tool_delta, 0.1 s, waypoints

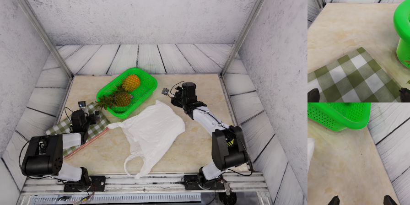R 121 758 562, -29 57 77, 39 -66 64, 55. L -402 853 489, -17 48 86, 98 5 17, 94. Camera 923, 0 83 55, 100 0 0

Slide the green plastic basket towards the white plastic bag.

R537483528522509457499
